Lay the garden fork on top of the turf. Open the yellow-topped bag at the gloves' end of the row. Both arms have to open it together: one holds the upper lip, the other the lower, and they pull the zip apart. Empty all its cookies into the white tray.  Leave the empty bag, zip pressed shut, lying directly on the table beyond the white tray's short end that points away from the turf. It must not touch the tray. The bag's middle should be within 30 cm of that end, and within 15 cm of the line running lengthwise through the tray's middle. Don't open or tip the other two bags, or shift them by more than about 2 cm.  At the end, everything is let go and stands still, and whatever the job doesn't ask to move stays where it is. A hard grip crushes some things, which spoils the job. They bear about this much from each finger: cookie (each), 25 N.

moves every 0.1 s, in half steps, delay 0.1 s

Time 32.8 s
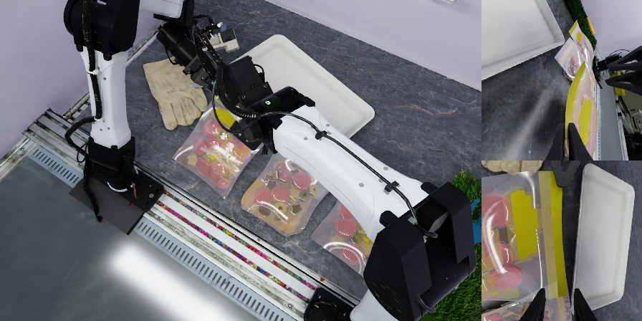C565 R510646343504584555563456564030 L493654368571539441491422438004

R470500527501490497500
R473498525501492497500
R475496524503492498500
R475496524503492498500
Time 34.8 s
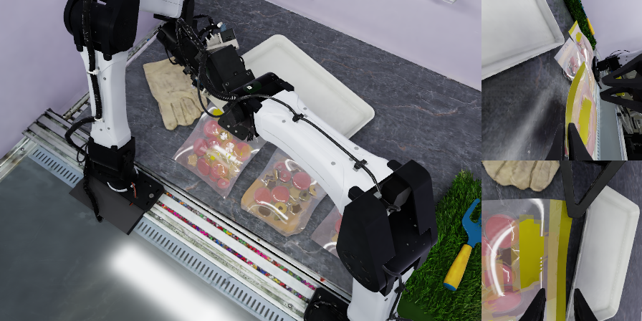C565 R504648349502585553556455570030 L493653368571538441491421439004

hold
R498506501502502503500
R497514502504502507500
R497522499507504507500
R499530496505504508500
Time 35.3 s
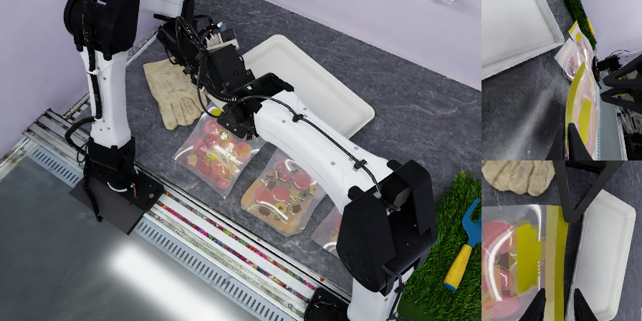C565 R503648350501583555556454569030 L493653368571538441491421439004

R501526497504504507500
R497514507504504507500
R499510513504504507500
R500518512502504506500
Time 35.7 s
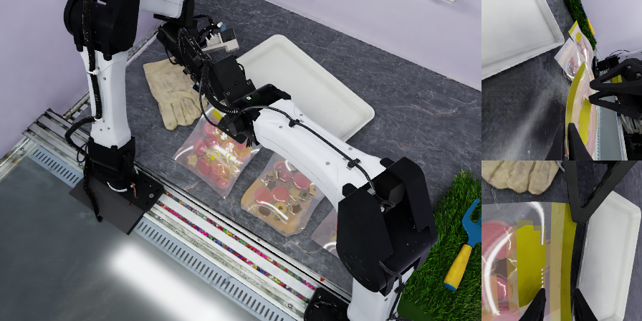C565 R503652351500582557557453567030 L493653368571538441491421439004

R503522508
R505528504
R505530504
R505528504
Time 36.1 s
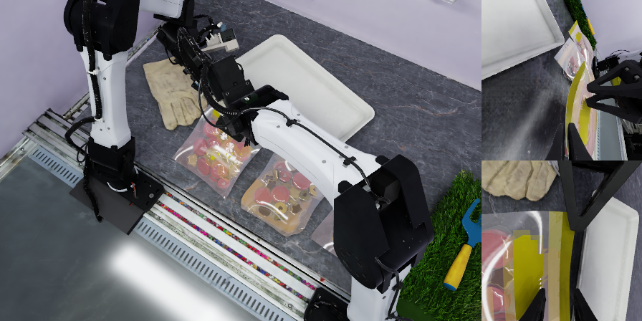C565 R502653352499581558558453567030 L493654368571538441491421439004

R507530503
R509534503494502502500
R510536501493502500500
R511534498493502500500
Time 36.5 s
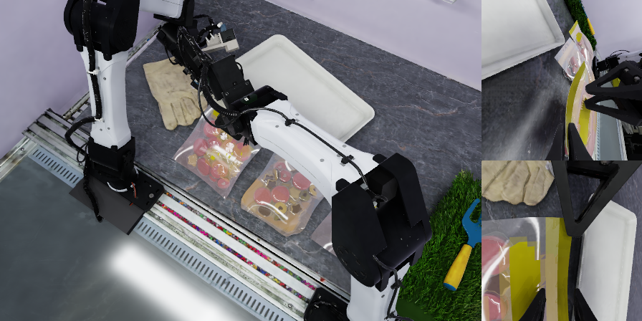C565 R501653354498580560559452565029 L493654368571539441492421439004

R510534493490500499500
R512534492490500499500
R511534491489500498500
R511534491489500498500
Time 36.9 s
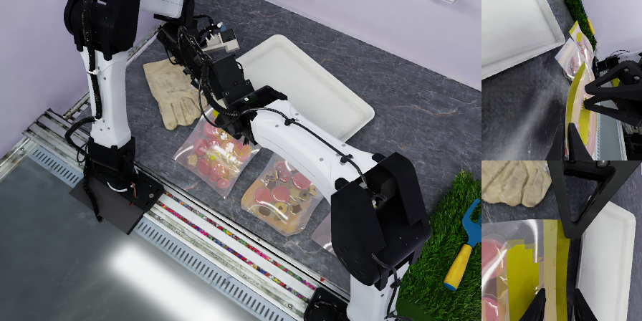C565 R501653355498580561559452565029 L493654368571539441492421439004

R512534490489500498500
R512532490491500497500
R511530488491500497500
R510530486490500495500
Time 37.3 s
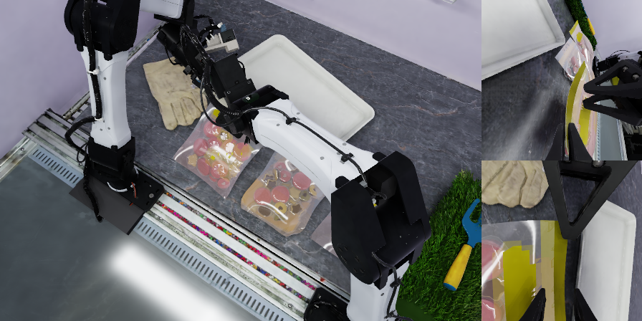C565 R502654355497580561560453565029 L493654368571539441492421439004

R509528485490500495500
R509526485491500494500
R507526486492500495500 L499496498
R507526486492500495500 L499496498
R509526485491500494500 L499496498
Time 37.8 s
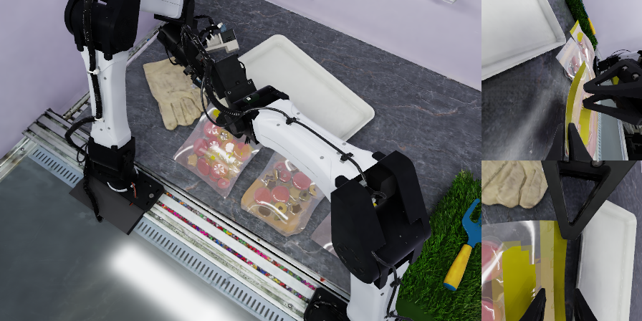C565 R502654356497579561560453565029 L493654368571539441492422438004

R509526485491500494500 L499496498
R509526485491500494500 L501496497
R509524485491500494500 L501496497
R508526483490500495500 L499496498
R509526485491500494500 L499496498
R509524485491500494500 L499496498
R507524486491500494500 L501496497
R509524485491500494489 L501496497
R509524485491500494489 L499496498
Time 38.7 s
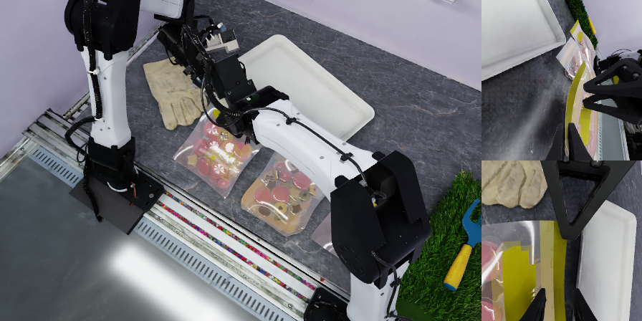C565 R502654356497579561560453565027 L493654368571539441491422438004

R507522486491500494494 L499496498
R507518486492500495500 L499496498
R508518487492500495500 L501496497
R508518487492500495500 L501496497
R508518487492500495491
R508518487492500495491
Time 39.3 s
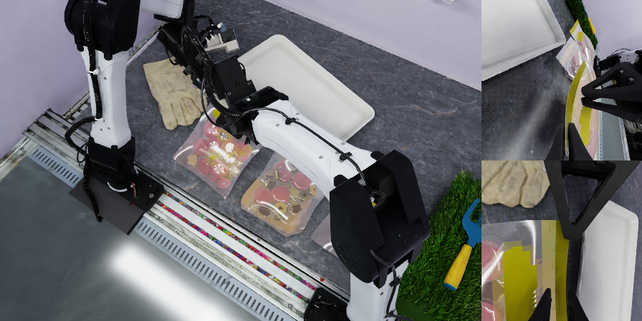C565 R501655356497580560560453565016 L493654368571539441491422438004

R508516487494500494500
R510512489494502494500
R510512489494502494500
R508512487494500494500
R508512487494500494492
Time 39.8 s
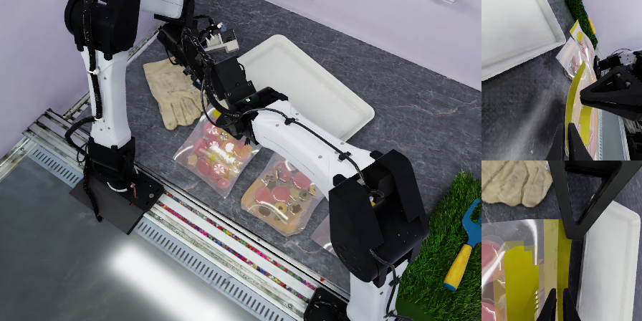C565 R501655355497580560560454566009 L493654368571539441491422438004

R508512487494500494492
R511510491497502495500
R511510491495504496500
R511510491495504496500
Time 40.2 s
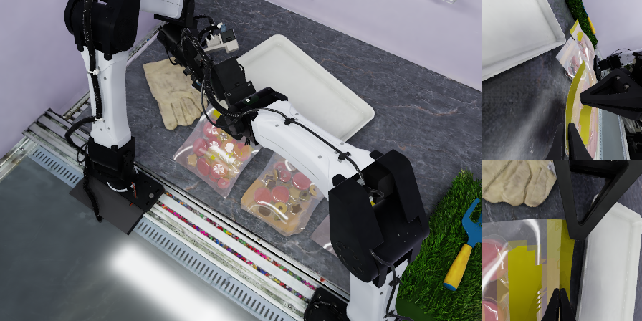C565 R501656355496581559559454567002 L493654368571539441491422438004

R511510491495504496498
R511510491495504496498
R512498485497504495498
R513486480498504494498
R511478476504504488498
R507468471511504483498
R509458470518506476498
R504450466523508473498
R503446467525508472498 L499506506
R500444467526506474498 L501512509
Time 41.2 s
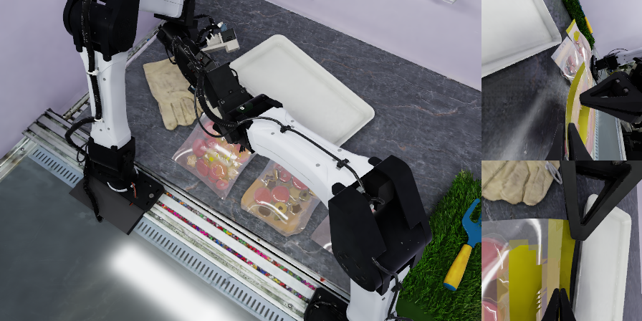C565 R501654353502577564556446562003 L493652366570538439490421440004

R502448470520504480498 L500516512
R504454473513504484498 L502516513506498498497
R507462478508502490498 L502516513506498498497
R507466478505502492498 L502516513504498499497
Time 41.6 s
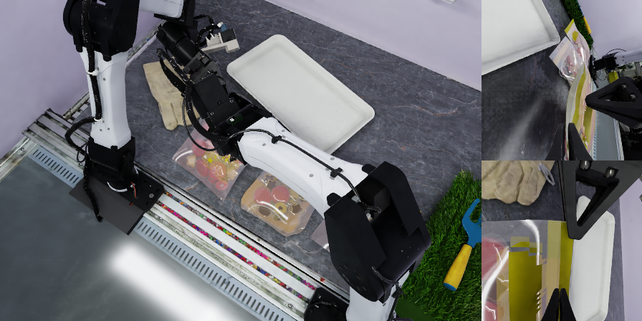C565 R500651352509571570553437557003 L493652366570537439490420440004

R507466478505502492498 L500514512
R507466478503502493498 L500512512506498498497
R509470480503502493498 L502512511506498498497
R511476483 L501510509507500496497
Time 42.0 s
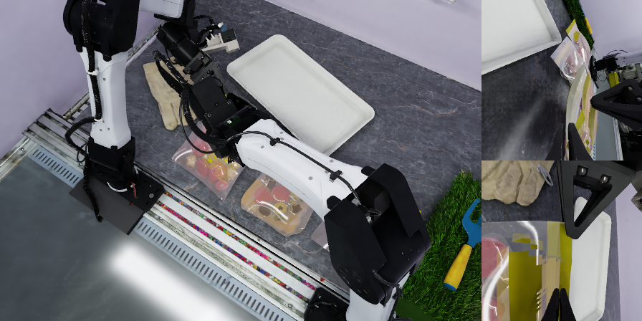C565 R499650351510569572551435556003 L493653366570538440492420441004

R512486490 L501508509507500496497
R514494493 L500506507508502495497
R517498496 L499504506508502495497
R517498496 L499504506508502495497
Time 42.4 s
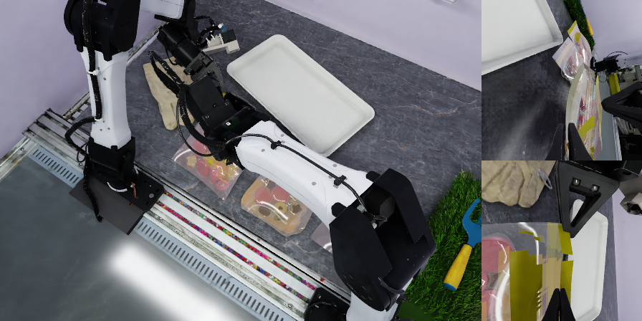C565 R498647350509568573551434555002 L493653366570538440493419441004

R517498496 L499504506508502497497
R517498496 L499504506508502497497
R517498496 L499504506508502497497
R517498496 L499504506508502497497
R517498496 L499504506508502497497
R517498496 L499504506508502497497
R516498495 L499504506508502497497
R516498495 L499504506508502497497
R517498496 L499504506508502497497
R517498496 L498504504508502497497
R516498495 L498504504508502497497
R517498496 L498504504508502497497
R516498495 L498504504508502497497
R516498495 L498502504508502497497
R516496495496504498514 L498502504508502497497
R516496495496504498512 L498502504506502498497
R513488487497504499513 L498502504506502498497
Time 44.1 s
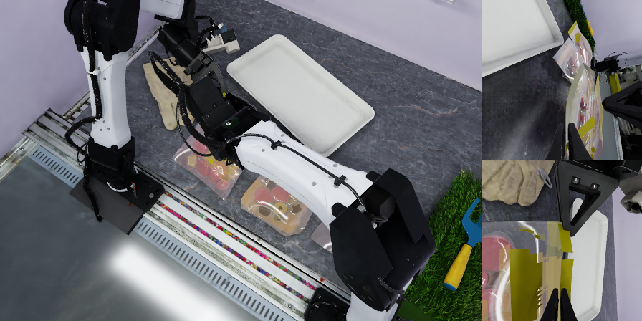C565 R500648348512569571549434556009 L493654367571538441493420440004

R490468495507500510500 L503500493
R476452489509498513512 L503498491
R462434494515498519510 L502498489
R457428507520498523506 L502498489
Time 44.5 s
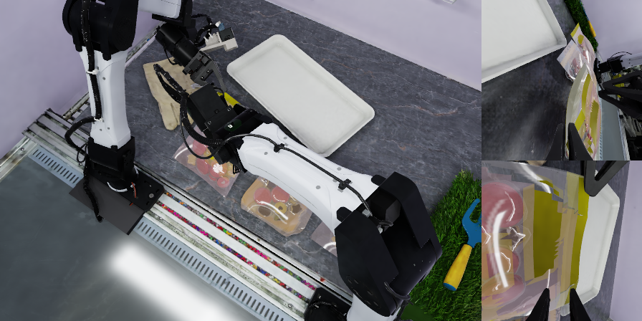C565 R506651341520574564544435562024 L493654369572538443492422438004

R457434521524498525500 L501498490
R459440536526500526500 L500498493
R460446541526500526500 L500498493
R460448541525500524500 L500498493
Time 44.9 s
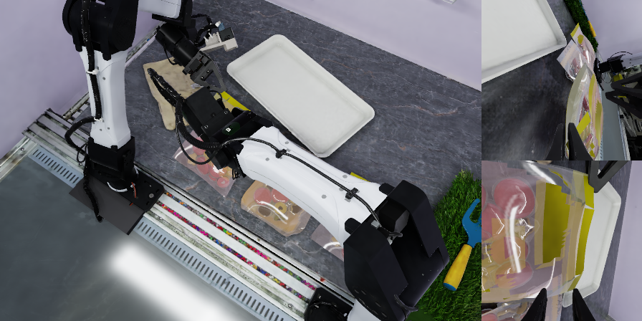C565 R505649338520575563544436563027 L493654369572538443492422438004

R460448541525500524500 L498498494
R460448541525500524500 L498498494
R460448541525498524500 L497498495
R464454536521498522500 L497498495
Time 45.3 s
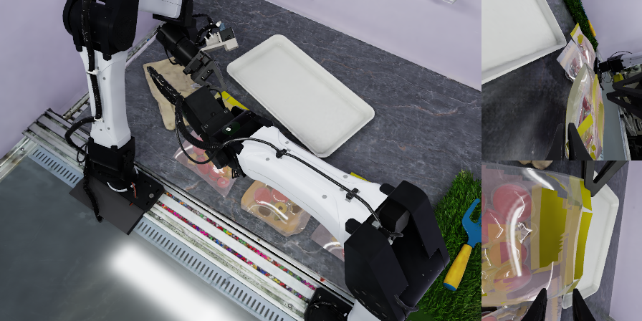C565 R504647339519574565545435561027 L493654369572538442491423437004

R471464529518498517500 L497498495
R477478520512498511500 L497498495
R484492513507498507500 L497498495
R490498507 L497498495
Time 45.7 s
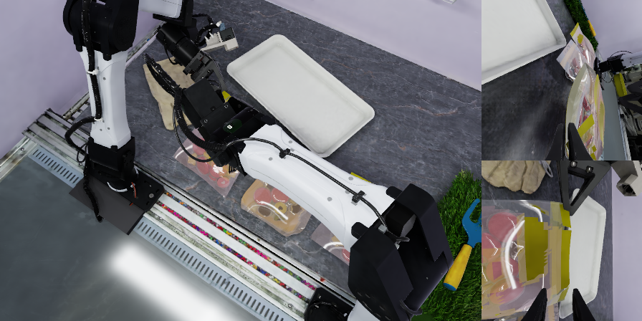C565 R501642343513569571550434556027 L493654369572539442491423437004

R495502503 L497498495
R498506501 L498498497
R500506500
R501508497
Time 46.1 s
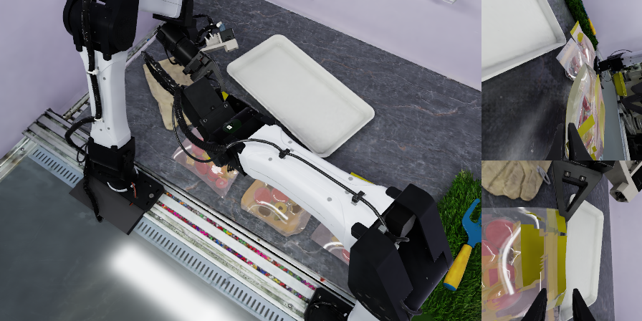C565 R500641344512569572551434555027 L493654368571539442491422438004

R502508499
R502506499
R502506499
R503506498
R503506498
R503506498
R517496479498500504500
R530486459498502508500
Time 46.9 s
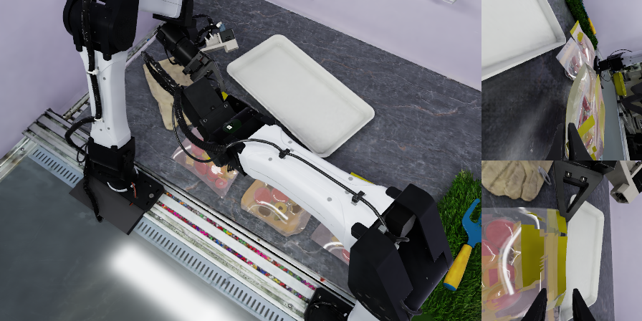C565 R500642343511569572551434555027 L493654368571539441491422438004

R556480447500502519505
R570472447504504531505
R566474459505504533500
R568478472505506537500 L500490507492494503497
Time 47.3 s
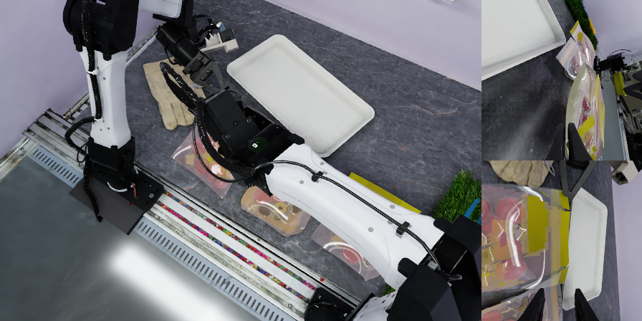C565 R508639334506570571554438557031 L493654368571539441492422438004

R563486473505504540500 L499484517486488507497
R560494471504502538500 L498478523482484509497
R561490469504500538507 L499472524476482511497
R561484472505500540507 L498470525473478513497
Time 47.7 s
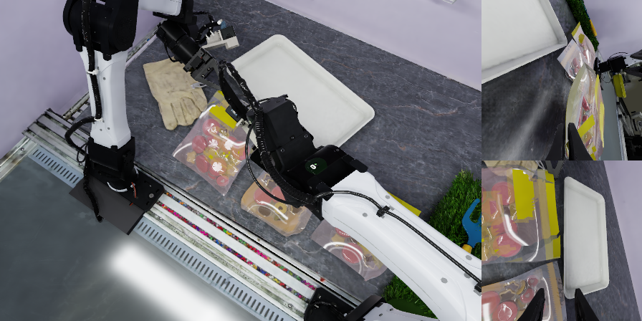C565 R520637329497569572565447554033 L493653370571540442495421439004

R559488473505498537500 L498470525470476512497
R561488472504498536500 L498470525468476514497
R560490471503494534500 L498468525467476512497
R558492472502494532500 L499466527467476512497
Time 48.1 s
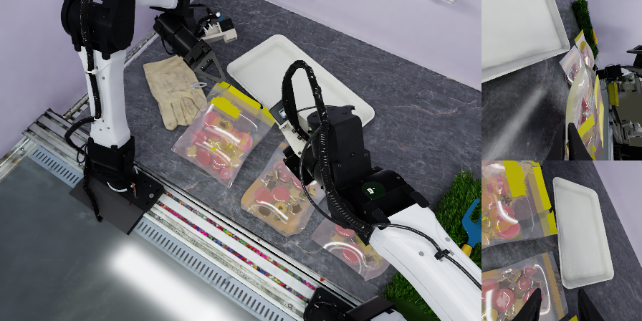C565 R533634325487566574576458550038 L493650373573540445504417445004

R560494471504492531500 L499468527466474510497
R559496469502490532500 L499468527466474510497
R559500469501488531500 L501468528466472510497
R556500466501486531500 L504468528465472509497
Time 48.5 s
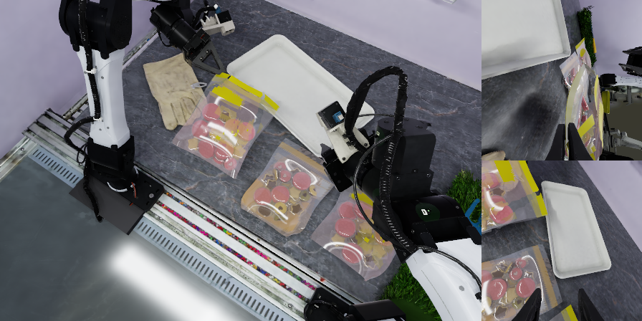C565 R549630321480560578584470545038 L492647377575541448516413454004

R552502463498484530500 L507466529465472509497
R549504461498484530500 L507466529467474507497
R546504460499482532500 L510466527466474506497
R547498462502482532500 L512468526466474506497
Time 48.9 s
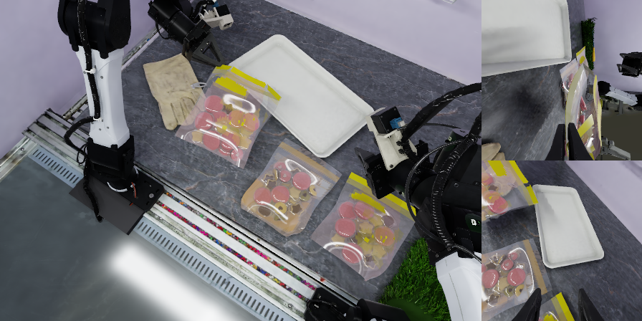C565 R562629317475556579588479543038 L492644380576542451525411462004

R546494465503482534500 L514472522463474505497
R547486469504482536500 L520476520464476504497
R547478469507482533500 L528478520466476503497
R549476468507482533500 L532482520471478503497
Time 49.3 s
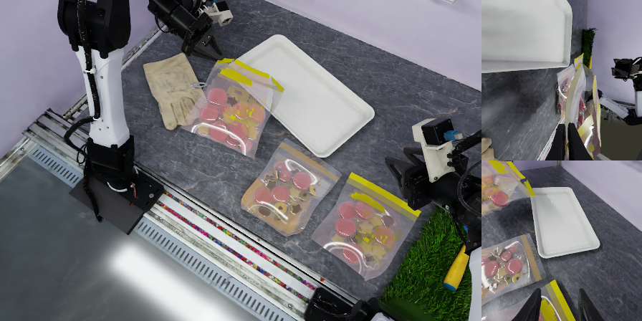C565 R575629313467552579590492543038 L493642383577542453533409473004

R519482474508482526500 L550492518472480501497
R491488482506484520500 L568500513474484500497
R470492486505486516500 L586508508476488499497
R476492492504490514500 L595514507476488496497
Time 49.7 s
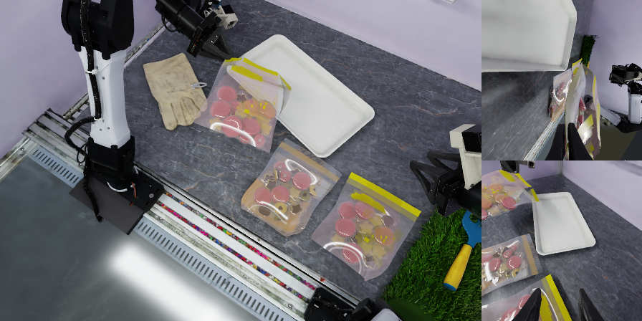C565 R583627310460548578589498546038 L498643382577543452541410485004

R482492495503494512500 L598520508476488496497
R485494495502496511500 L596526509475486498497
R491496497501496509500 L586530508471486500497
R494498499500498507500 L574534507469486501497
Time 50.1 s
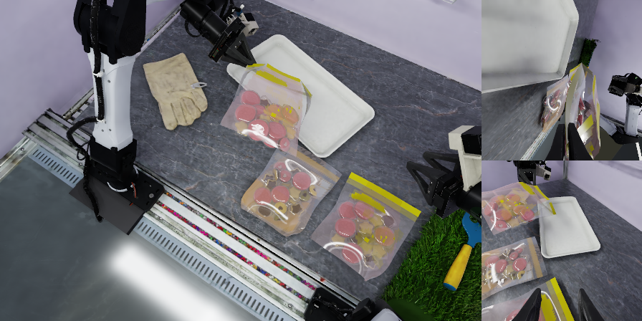C565 R581626310457545578587500548038 L511646380575544451546412491004

L558532508471484503497
L547530505469482504497
L534528504470482505497
L527528504471482507497
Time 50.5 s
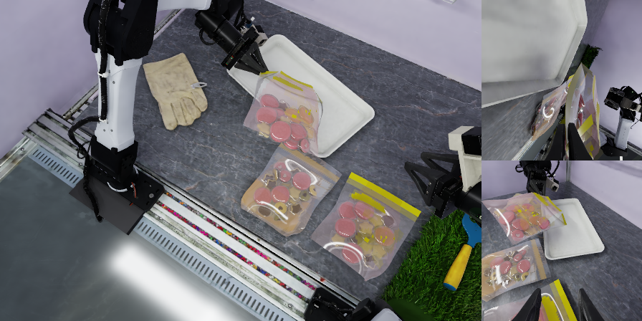C565 R580626309455544578587502550038 L518651379575544451553415504004

L520526506472484509497
L515526505476484511497
L513526506478484510497
L512528504479486511497
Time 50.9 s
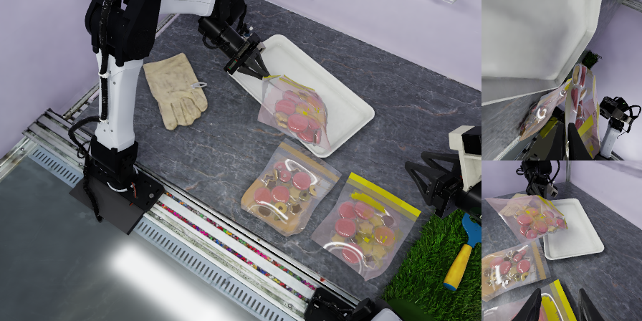C565 R580626310455544578587502550038 L519654378575545451559422519004

L513522506481486508497
L515516509484488505497
L515518509486488504497
L515514509488488503497
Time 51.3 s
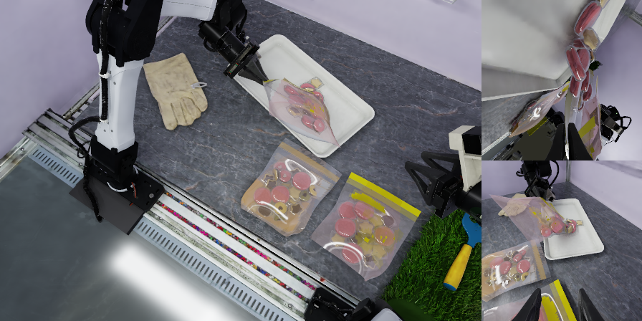C565 R580626310455544578587502550038 L519656377574546451565432533004

L515514509489490505497
L514512510491490504497
L513508513492490503497
L513508513492490503497
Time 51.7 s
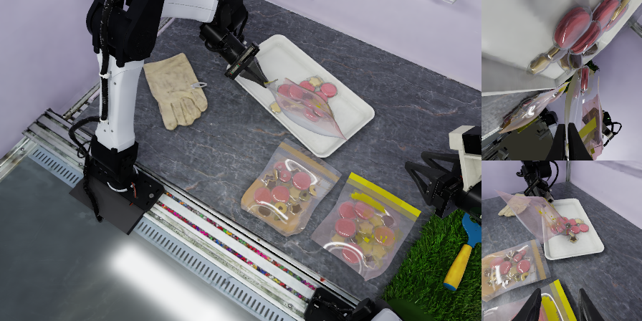C565 R580626310455544578587502550038 L519657376574546451567438542004

L512506511492490503497
L512504511492490503497
L511502510492490503497
L511498510491490501497
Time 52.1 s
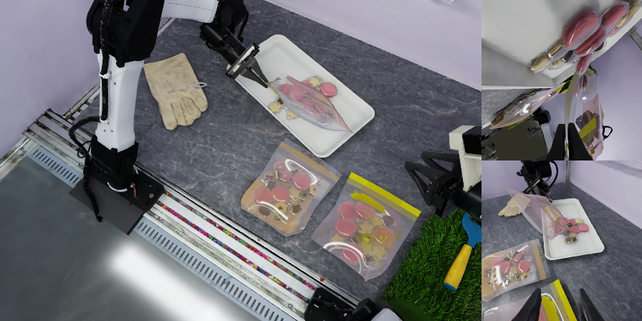C565 R580626310455544578587502549038 L519657376574547451568446550004

L510494508491490501497
L508490509493492500497
L507484507493492500497
L507480507492492498497
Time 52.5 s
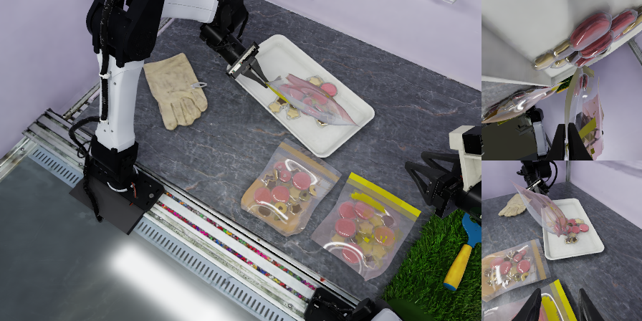C565 R580626310455544578587502549038 L519657375574547451568454557004

L507474507492490498497
L507472507489490498497
L505470508488490496497
L504472507486492493497
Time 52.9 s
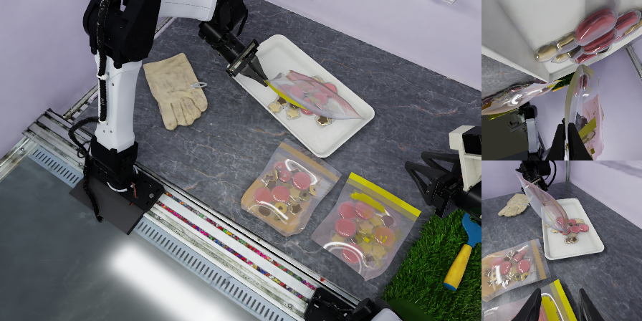C565 R580626310455544578587502549038 L519655375574546451567461563004

L503472508486492490497
L505470508485492488497
L502466511486492485497
L500466512484492482497
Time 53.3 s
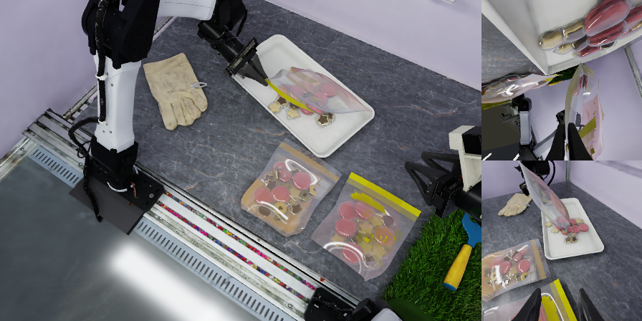C565 R580626310455544578587502549038 L519652373575542449565468568004

L498466516484494479497
L497468514485494477497
L500474514489496479497
L501476516490496478497
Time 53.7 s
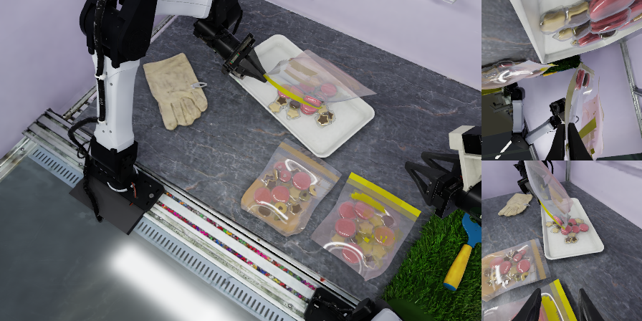C565 R580626310455544578587502549038 L518648373578533447561473574004

L501478516489496479497
L501484516491496479497
L502492518496496483497
L505500518500498486497
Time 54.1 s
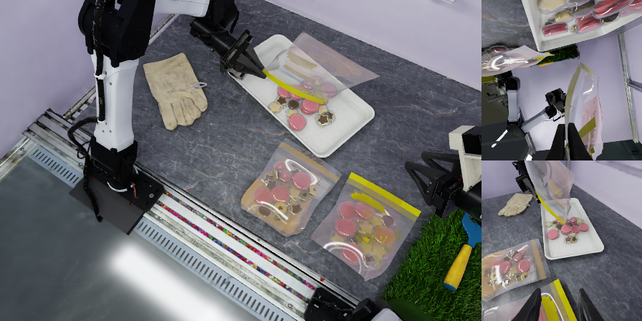C565 R580626310455544578587502549038 L517644373580526447559475577004

L505506518502498489497
L505508518503498491497
L504510521505498490497
L505510518506498491497
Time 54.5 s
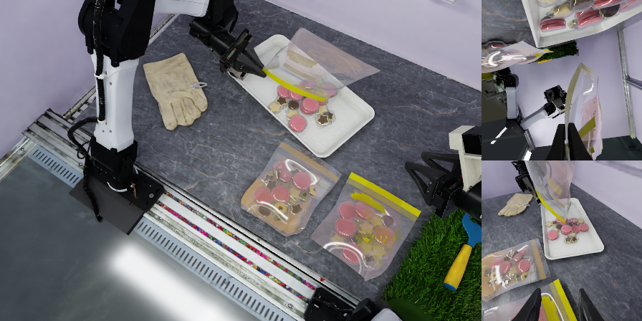C565 R580626310455544578587502549038 L517644373581523447558475577004

L504508514505500492497
L503502508504500495497
L502500503
hold
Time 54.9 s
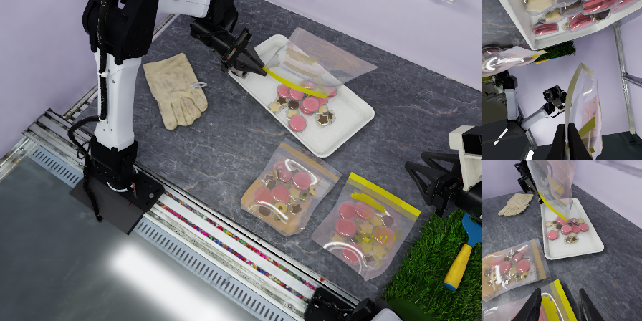C565 R580626310455544578587502549038 L518645375582521447557471577004

hold
hold
hold
L485498514514494500497
L472498530528488499497
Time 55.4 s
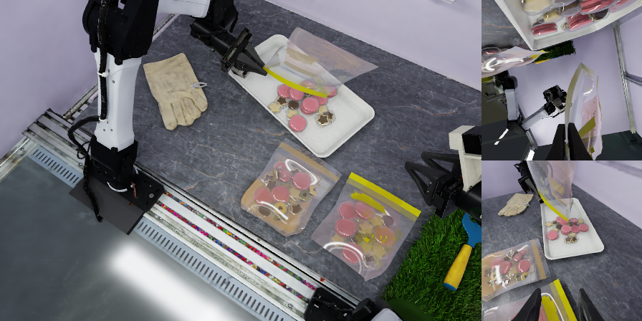C565 R580626310455544578587502549038 L518645376582521448557470577004

L461496542541482497497
L458488549551480498497
L462486551555480497497
L464490555557480499497
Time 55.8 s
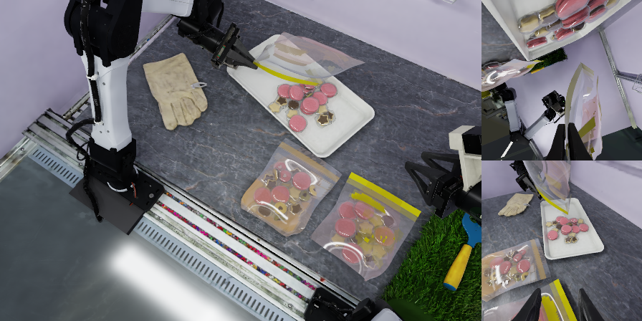C565 R580626310455544578587502549038 L512644381588526459548456576004

L462498556556480502497
L462500558554478503497
L460498560554476505497
L458496561555474504497
